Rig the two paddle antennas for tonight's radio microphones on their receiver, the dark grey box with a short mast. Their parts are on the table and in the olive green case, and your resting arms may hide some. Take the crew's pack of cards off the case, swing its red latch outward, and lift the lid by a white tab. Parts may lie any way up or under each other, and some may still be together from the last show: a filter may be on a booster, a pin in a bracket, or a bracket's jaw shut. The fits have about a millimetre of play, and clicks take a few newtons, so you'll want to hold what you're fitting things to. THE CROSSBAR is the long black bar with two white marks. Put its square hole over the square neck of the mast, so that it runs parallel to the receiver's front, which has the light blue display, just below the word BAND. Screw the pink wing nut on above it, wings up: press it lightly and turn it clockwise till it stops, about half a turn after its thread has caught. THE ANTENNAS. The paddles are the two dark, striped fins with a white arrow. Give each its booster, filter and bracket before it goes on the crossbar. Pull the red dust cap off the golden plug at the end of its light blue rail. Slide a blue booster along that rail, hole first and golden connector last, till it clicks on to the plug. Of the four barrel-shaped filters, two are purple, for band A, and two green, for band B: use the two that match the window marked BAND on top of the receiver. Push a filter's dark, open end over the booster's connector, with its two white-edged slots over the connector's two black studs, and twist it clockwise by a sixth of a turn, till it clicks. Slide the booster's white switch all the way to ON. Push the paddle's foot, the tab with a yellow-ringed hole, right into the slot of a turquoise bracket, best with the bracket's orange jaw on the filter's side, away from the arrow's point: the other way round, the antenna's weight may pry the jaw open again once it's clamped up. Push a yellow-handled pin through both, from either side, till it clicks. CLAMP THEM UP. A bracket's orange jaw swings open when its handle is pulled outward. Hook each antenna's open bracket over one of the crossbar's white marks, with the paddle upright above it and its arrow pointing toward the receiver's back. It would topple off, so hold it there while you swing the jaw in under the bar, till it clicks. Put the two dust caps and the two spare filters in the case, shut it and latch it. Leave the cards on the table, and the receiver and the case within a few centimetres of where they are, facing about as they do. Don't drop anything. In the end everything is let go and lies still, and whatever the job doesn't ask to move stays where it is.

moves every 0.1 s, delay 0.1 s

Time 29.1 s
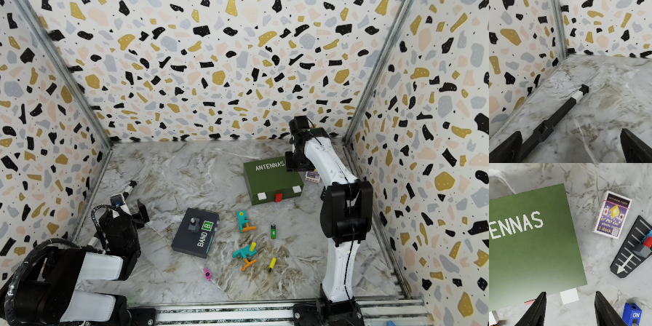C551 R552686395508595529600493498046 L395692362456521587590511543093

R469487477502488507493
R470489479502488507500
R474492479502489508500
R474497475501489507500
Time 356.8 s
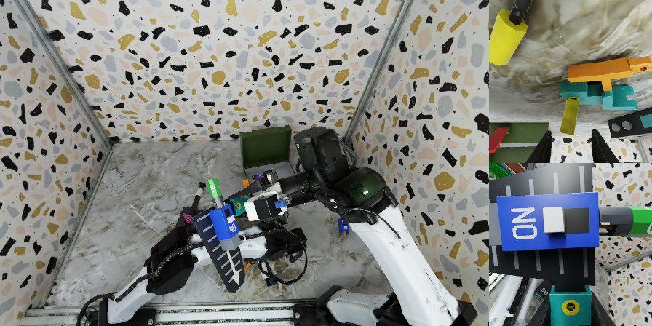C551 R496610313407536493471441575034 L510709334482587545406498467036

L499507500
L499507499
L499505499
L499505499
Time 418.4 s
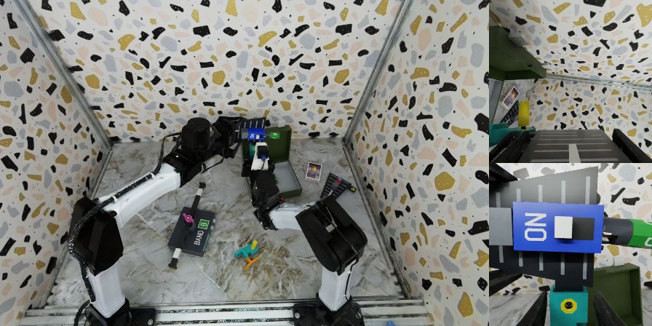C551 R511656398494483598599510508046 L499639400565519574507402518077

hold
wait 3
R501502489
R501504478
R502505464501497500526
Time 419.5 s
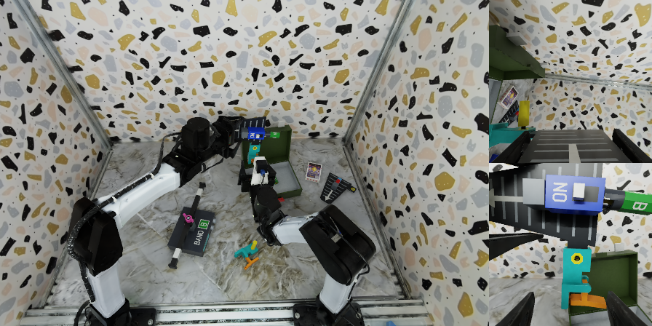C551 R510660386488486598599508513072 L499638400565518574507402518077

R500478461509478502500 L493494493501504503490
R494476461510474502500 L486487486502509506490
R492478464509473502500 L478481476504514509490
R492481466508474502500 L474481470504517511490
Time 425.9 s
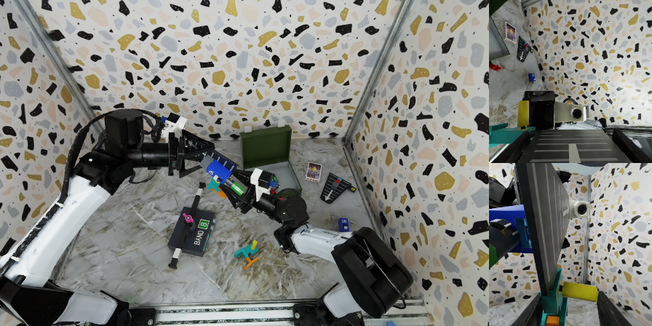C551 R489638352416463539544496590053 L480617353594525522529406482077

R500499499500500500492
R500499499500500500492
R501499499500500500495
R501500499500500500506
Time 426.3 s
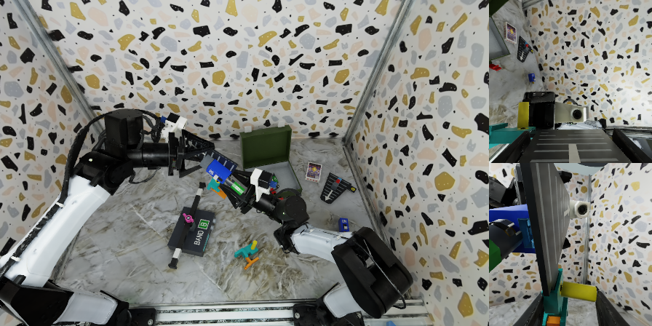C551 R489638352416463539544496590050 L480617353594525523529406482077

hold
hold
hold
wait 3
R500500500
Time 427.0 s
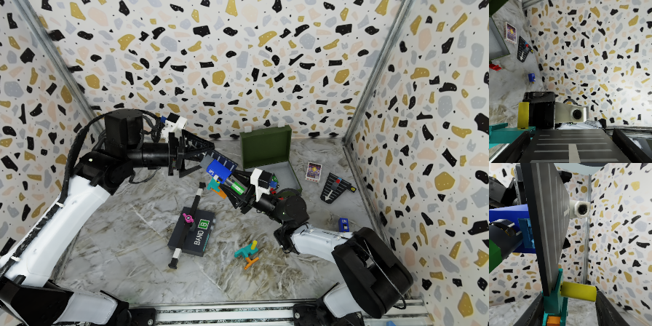C551 R489638352416463539544496590050 L480617353594525523529406482077

hold
R500500500500500500516
R500500500500500500516
R500500500500500500511
hold
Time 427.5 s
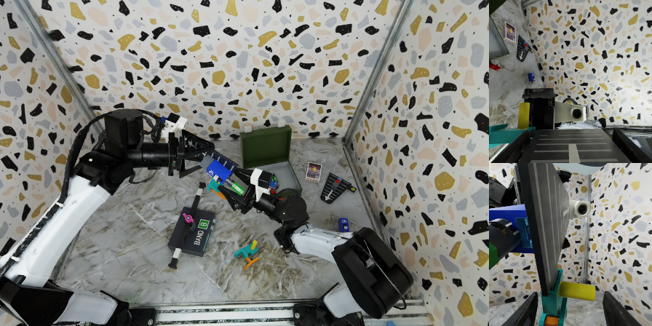C551 R489638352416463539544496590065 L480617353594525522529406482077

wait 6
R509505496
R517509492
R521512485496499502500
R521511481493497505500
R513505484494496505500 L493501506493496499490
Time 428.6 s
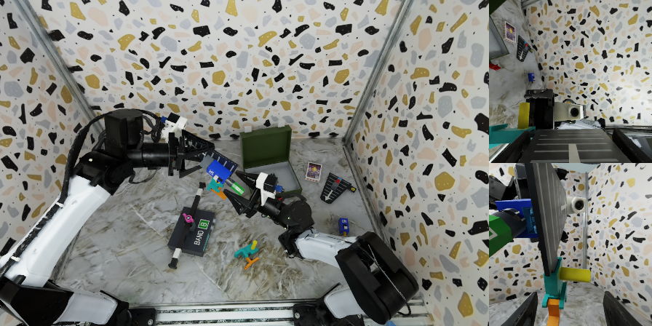C551 R493641350417464541545500590065 L480617353594525522529406482077

R507501491497497504500 L486502512487493497490
R503500497 L479502516481490495490
R502501499 L476503518477488494490
R501503499 L477503516474489493490
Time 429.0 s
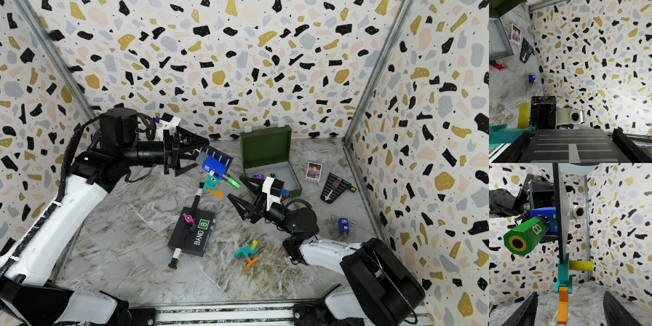C551 R495641347417462541542505590065 L476617357593525527528404493077

R501503500 L479504514473490492490
R497504497493498503495 L479504514473490491490
R492505494487497506495 L478502515473490491490
R487504492481497509492 L478501514473490490490
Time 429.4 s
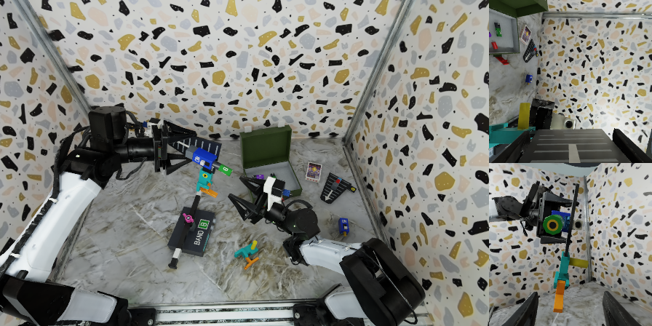C551 R496641346417461541542508591063 L468618362591526534521404517077

R485502492478497511492 L478501514473491490490
R487502494477498512492 L479497513474491490490
R489504497475499512492 L479494512475491490490
R489507496474500511492 L479493511475490489490
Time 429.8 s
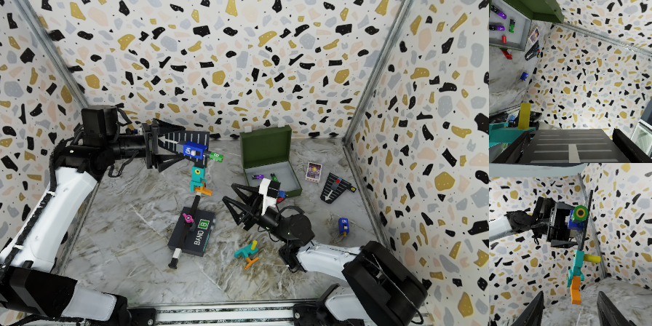C551 R491641342419461543534528590052 L460621368588528538511410542077

R490507495475500511492 L478495511474490489490
R489506496476500511492 L479497510474491489490
R489507500478501509492 L481497508476492490490
R490506501481501507492 L486497505480494491490
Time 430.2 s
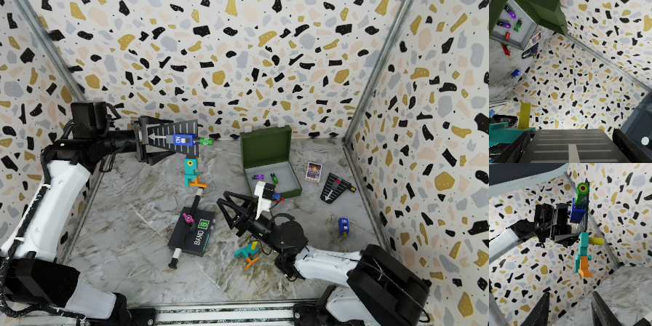C551 R486642339422463550527552581040 L452621374585530543498420560077

R490502505487502505492 L493496500485497492490
R490496507492502504492 L498495496490499494490
R489492508496502503495 L501495495494501495490
R488492508498501501500 L501494496495501496490
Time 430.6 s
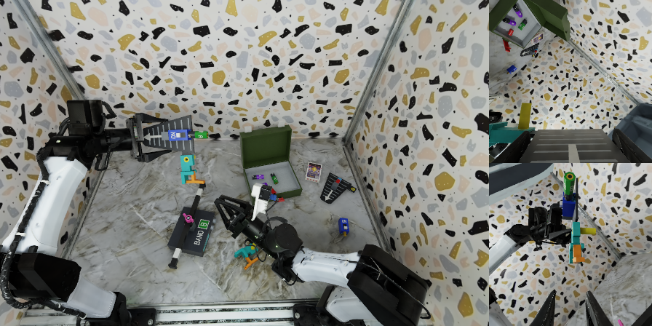C551 R484644339424466555525563573029 L449621375584532544491428569077

R487494507498500500500 L501494496496501496490
R487495506 L501494496496501496490
R487495505 L501494497497501497490
R490496503 L500495498
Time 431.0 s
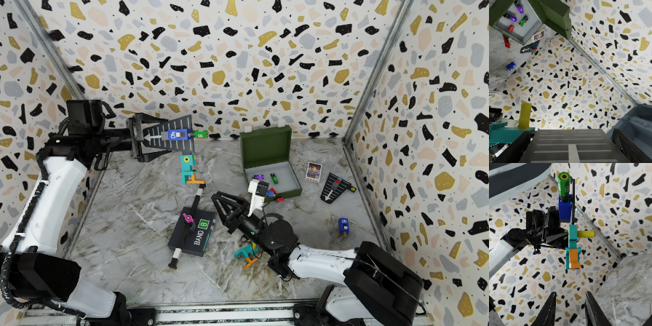C551 R482642342425466556525565572029 L450621374585531543490430571077

R492496501 L500498499
R493496500
R493496500 L500503500
R493496500 L500502501
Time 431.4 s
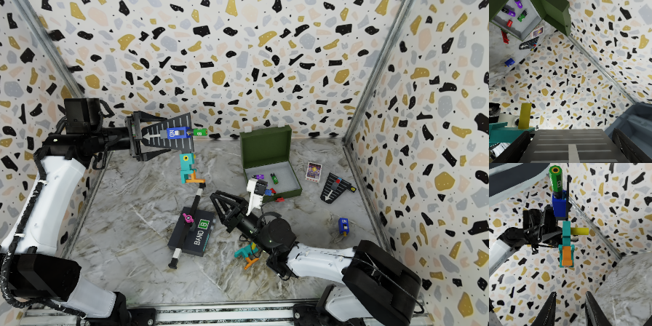C551 R481643342424467557525566571029 L450619374585530542489431571077

R495496500 L500502501
R497499500 L500502501
hold
hold
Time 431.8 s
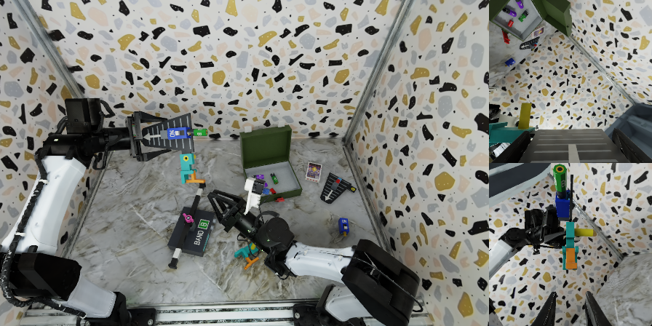C551 R480642342424467556524566571029 L450620374585530542489431572077

hold
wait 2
R495496506499500503500
R490492512498500505500
R491492510499500505500
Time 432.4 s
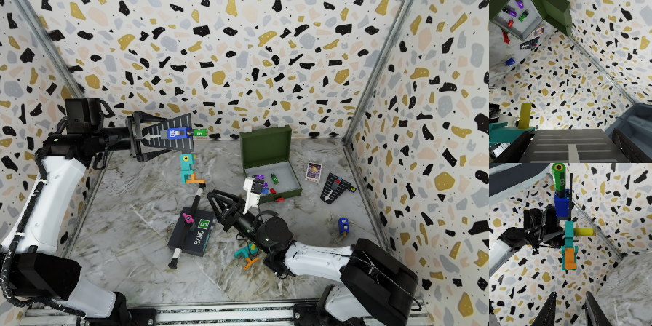C551 R479642343424467557525566571029 L450620374585530542489431572077

R492491509499500506500
R493491507499500506500
R494491506499500506500
R495491505500499505500
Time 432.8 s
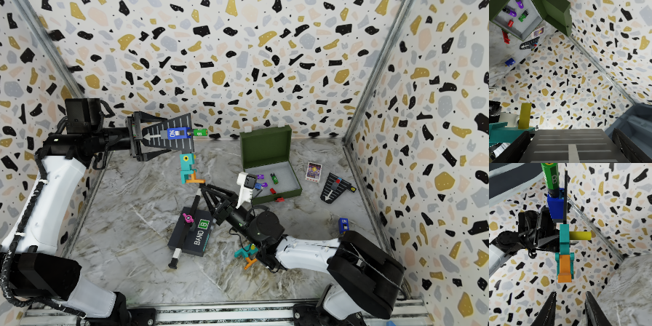C551 R475641347425467558524567570029 L450620374585530542489431572077

R496491504500499504500
R496491504500499504500
R495489505500499503500
R494490507
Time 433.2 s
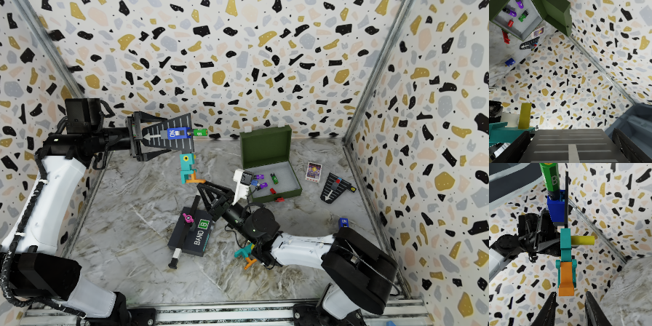C551 R472639348426465558522568570029 L450620374585530542489431572077

R496493505
R498498504
R499503502
R500503501
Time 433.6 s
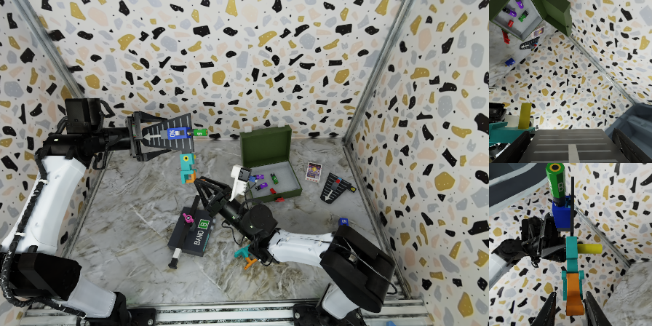C551 R471636349427463557521567571029 L450620374585530542489431572077

R500503501
R501502501
hold
hold
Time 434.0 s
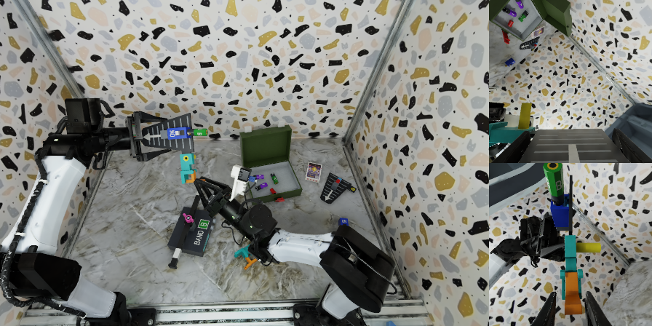C551 R471636350427464557521568570029 L450620374585530542489431572077

R499501499500500500494
R499501500500500500494
R500501500500500500488
R501500500500500500488
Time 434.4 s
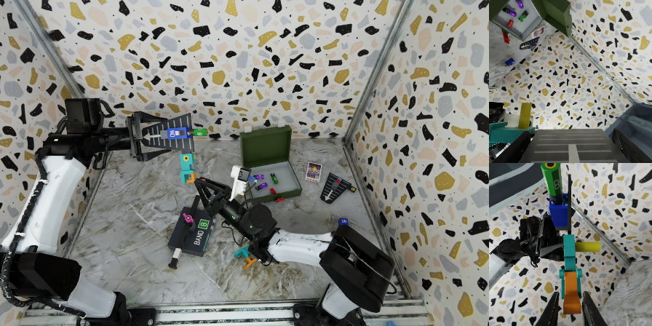C551 R471637350426464557521569570022 L450620374585530542489431572077

R500500499500500500489
R500499499500500500492
R501499500500500500495
R501500500500500500495
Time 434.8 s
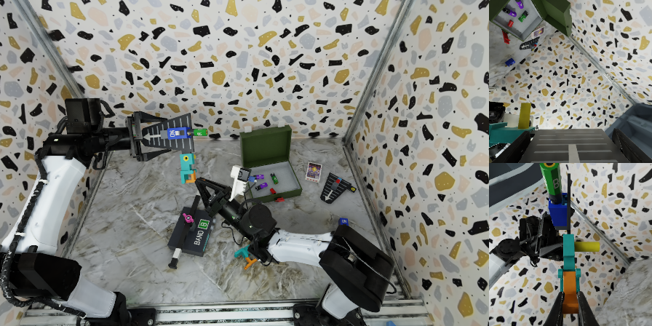C551 R471637350426464557521569570013 L450620374585530542489431572077

R501500500500500500504
R500499499
hold
hold
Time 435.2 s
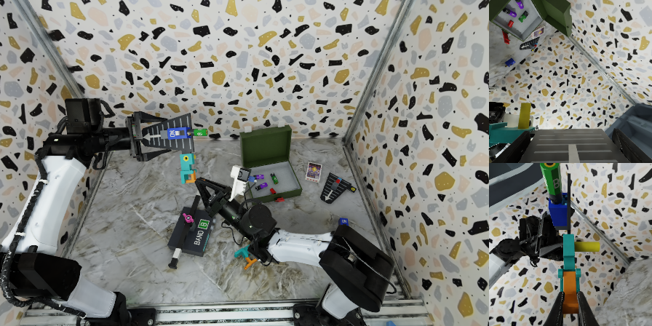C551 R471637350426464557521569569013 L450620374585531542489431572077

R502498500499495495500
R503497501497489489500
R504496501496484484500
R502496501495481481500
R501496500494480481500
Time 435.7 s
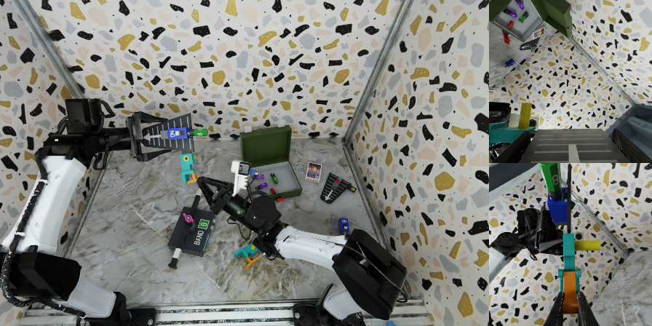C551 R472637350418474551521569570014 L449620374585531543489431572077

R501496499494480480500
R501496498494480480500 L500500498
R502496498494480480500 L501500497
R502497497495480480500 L501500497
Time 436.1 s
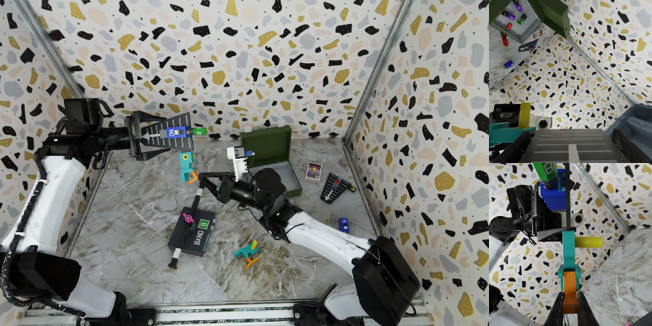C551 R472635352407493535521570569014 L449620375585530544488431571077

R503497497495480480500 L502500497
R502497498496479481500 L501500498
R502497499496479481500 L501500498
R502498498498485487500 L501500498
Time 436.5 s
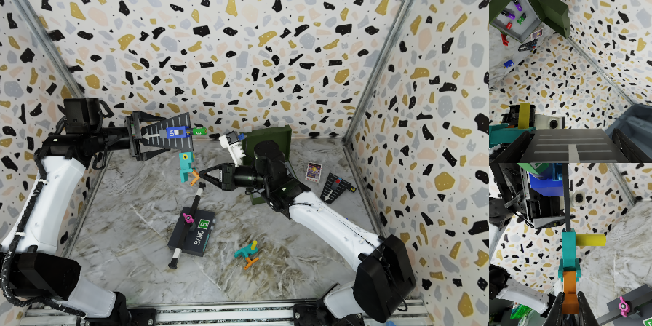C551 R473634353402515516522571567014 L449620375585530544488431571077

R502500496501491493500 L501500498
R503501496503495497500 L502500498
R502499498503497499500 L502499499
R502498499502498500515 L501497500
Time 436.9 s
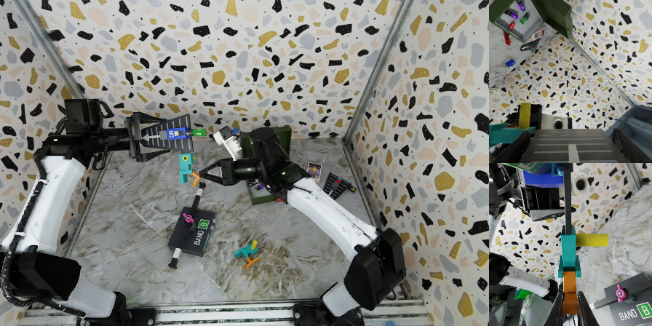C551 R473634352403523507522570568014 L449620374585531543489432573077

R501497500502498500515 L500497501
R501497500501498500511 L500497501
R500497500 L499497501
L500497501
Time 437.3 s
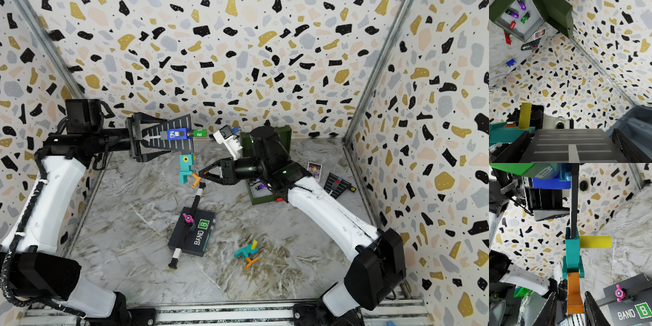C551 R473632352403523506521569569027 L449621374585531542489432573077

R499504501 L500497501
R500504501 L500497501
R500502501 L500497501
L500497501
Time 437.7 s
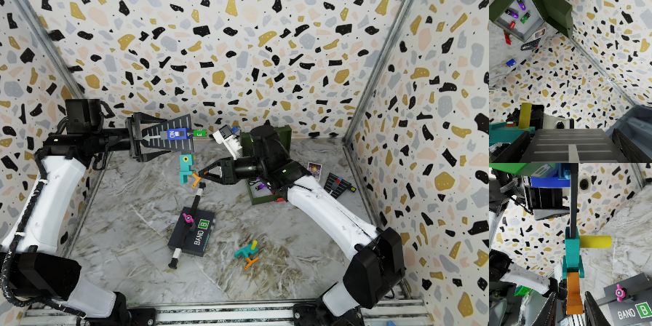C551 R473633352403523505520569569027 L449620374585531542489432572077

L500498500
hold
hold
hold
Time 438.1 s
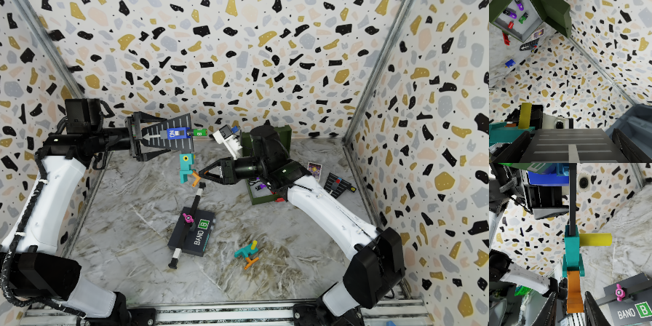C551 R473633352403523505520569569027 L449620374585531543489431572077

hold
R510498499
R521496498
R524497499502504502500
R523497496504507504500
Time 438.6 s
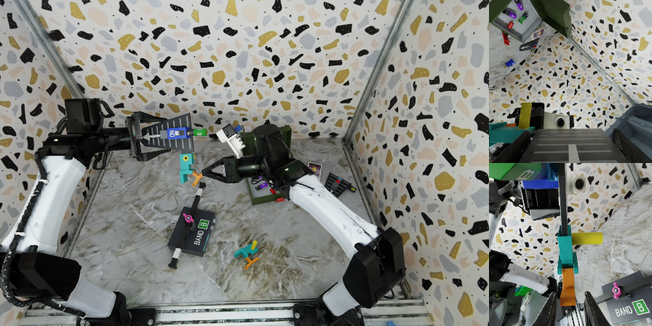C551 R477633354403524507522570568027 L449620374585531543489431571077

R511499491507511509500 L493497500499498500490
R501500495508515513500 L487495500498496500490
R496497499509518517500 L476491500496493500490
R493489500509518519500 L470488500494491500490
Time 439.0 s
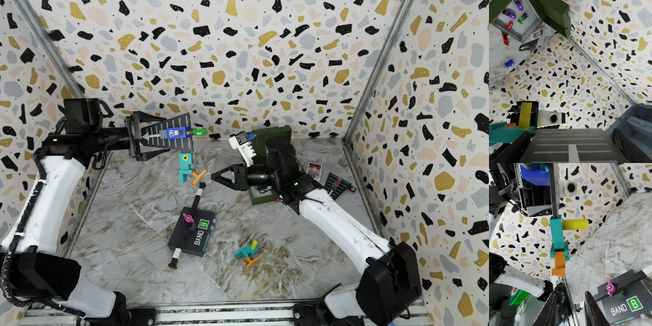C551 R481637352403518516524569568027 L448619375584531544488431571077

R496481501509515518500 L474491500494492500490
R499475501510516520500 L486500499494496500490
R500475499511517522500 L495510500493498500490
R500479495510518524500 L498511501493499500490
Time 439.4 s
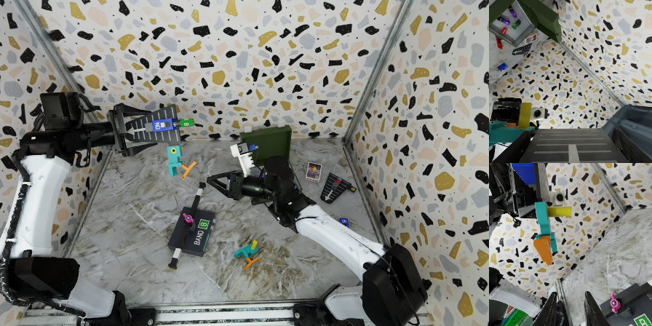C551 R478639352404505528524569568027 L441614374581530550483431570077

R501478495510518526500 L498510502494499500490
R504475496510520527500 L498510502494499500490
R505476497510521528500 L498509503495499500490
R508481497508522527500 L498508503496499500490
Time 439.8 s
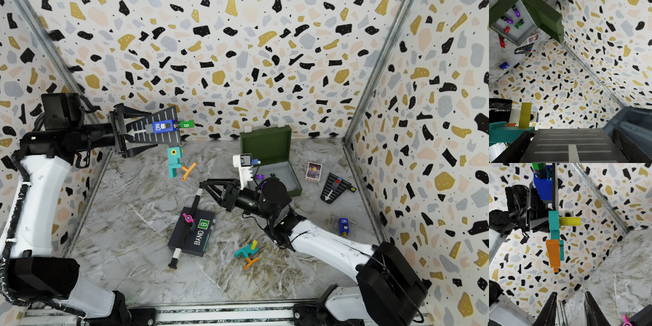C551 R475638348410486540520568570027 L441614374581531549483432572077

R511485497505522527500 L498507504497499500490
R515484499504518522500 L498505504
R514481503503514518500 L498504504
R512481506502511515500 L498502502
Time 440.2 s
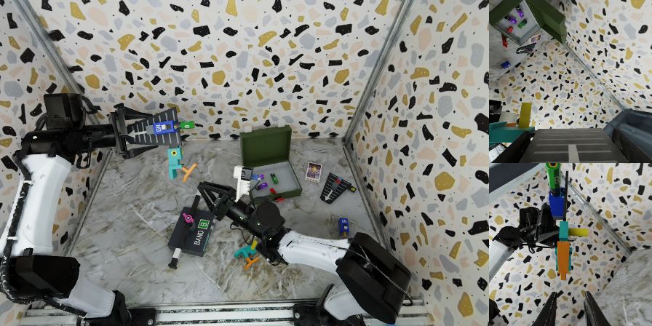C551 R473637347420469551519568571027 L441616374581532548483434573077

R507485505501508512500 L498500501
R502487504500506510500
R501485502500505509500
R503485500501504509500
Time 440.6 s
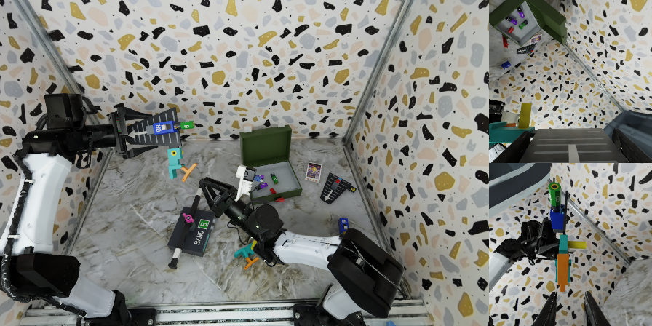C551 R474636349426463557519569570027 L441616374581533548482435574077

R504488499501503507500
R504491499500502506500
R504491498500502505500
R504491498500502505500
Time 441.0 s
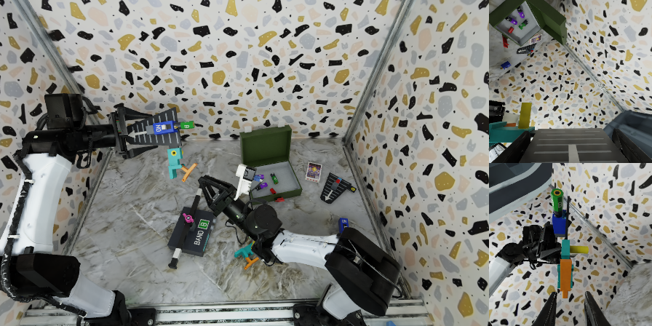C551 R474634349428461558519569570027 L441616374581533548482435574077

R503492498500501505500
R503493498500501504500
R502496499
R501498499
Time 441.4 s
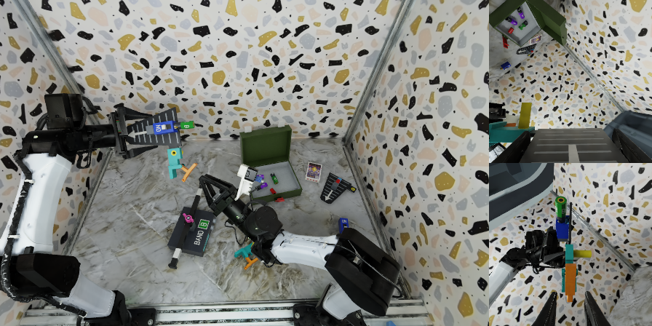C551 R475633349431458559517570570027 L441616375581533549482435574077

hold
hold
hold
R494498506500500501500
R490496512499500503500
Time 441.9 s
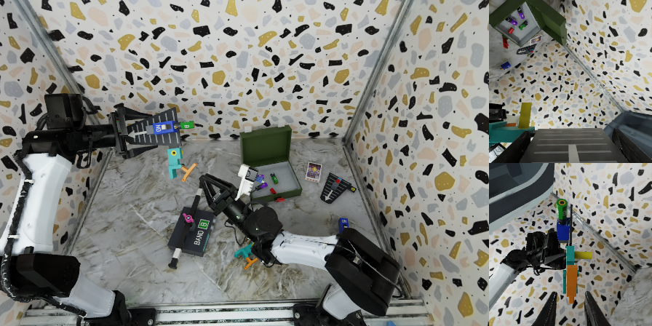C551 R475632349431458559516570569027 L440617375581533549482435574077

R490498511499500503500
R490502512498500502500
R491502511
R492500509498500501500
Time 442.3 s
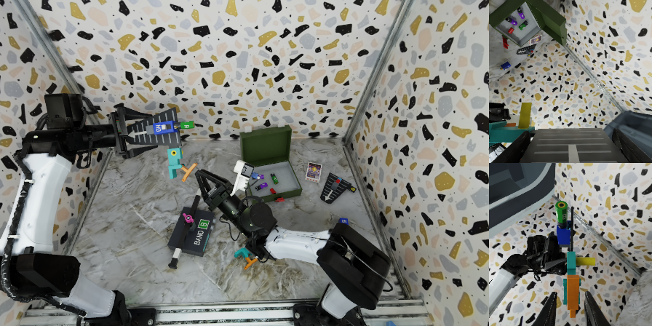C551 R472630352433455559514571569027 L440617375581533549482435574077

R492500509
R493503509
R492505509
R491505510498501497500
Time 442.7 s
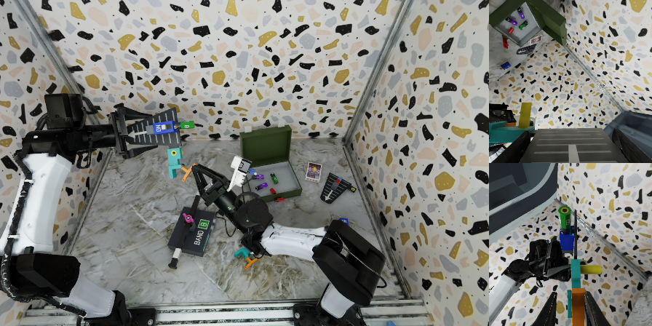C551 R470627354434453559511571570027 L440616375581533549482435574077

R490503511498500497500
R491504510498500497500 L502500499
R493508508498500496500 L502500499
R494512505497499495500
